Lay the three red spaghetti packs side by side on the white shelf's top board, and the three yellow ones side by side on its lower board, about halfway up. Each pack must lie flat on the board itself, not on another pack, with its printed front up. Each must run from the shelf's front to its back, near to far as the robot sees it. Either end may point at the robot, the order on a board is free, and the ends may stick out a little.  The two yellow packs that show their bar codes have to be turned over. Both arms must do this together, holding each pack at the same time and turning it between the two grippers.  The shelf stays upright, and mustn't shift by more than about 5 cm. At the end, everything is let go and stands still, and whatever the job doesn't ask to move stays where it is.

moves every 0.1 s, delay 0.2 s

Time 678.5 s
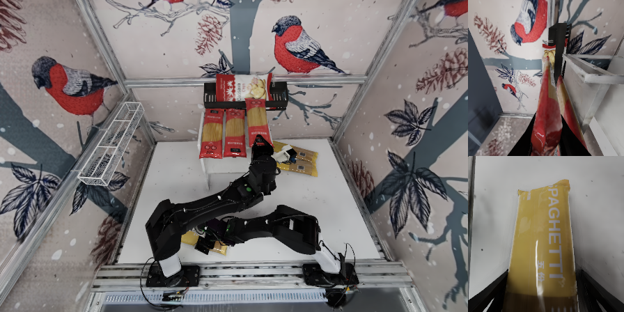C550 R458725322435574514525504597094 L522632380493496600497600504025

R500512497 L498530498496499503490
R503512496499499498460 L498530498496499503490
R504512496499499497460 L498529498496499503490
R505512497499500497460 L498525498497499502490
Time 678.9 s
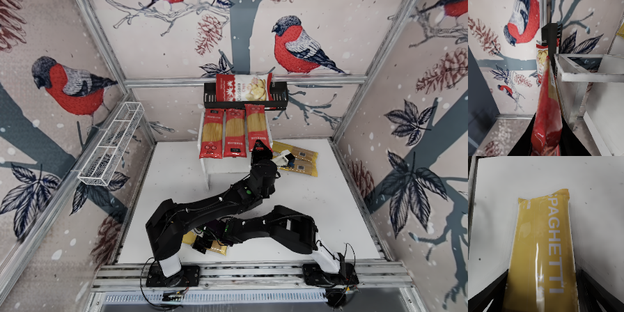C550 R457725322433573515525504597082 L522637380493498600496600502025

R505512497499499497460 L498521498497499503490
R505512497499499497460 L498517499498499502540
R505512497499499497460 L498515498498499502540
R505511497499499497490 L498516498498499503539
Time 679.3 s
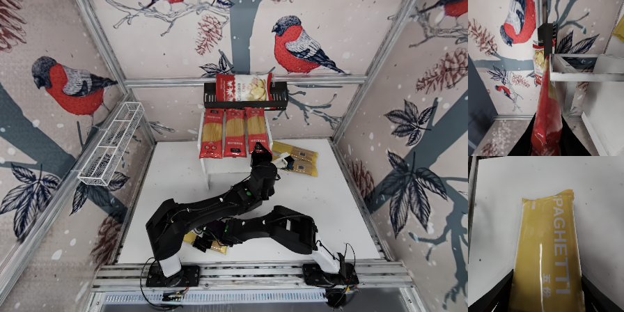C550 R457725322433573515525504597081 L522638380493498600498600502047

R505511497499499497490 L498520498496499506510
R505511497499499497490 L498522499496499507500
R505511497499499497490 L499522499495499508500
R505511497499500497490 L499520499495499508500
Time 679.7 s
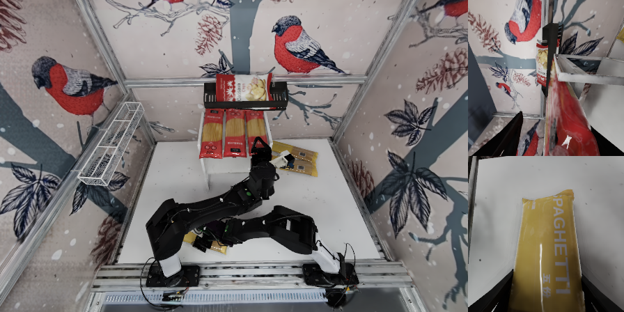C550 R457725322433573515525504597081 L522638380493496600501600504071

R505511497499500497490 L499514499496499507500
R502502498500499499490 L499511500496499506500
R499494498500499500490 L499509500497499505500
R498488499500499501490 L499505500498499503500
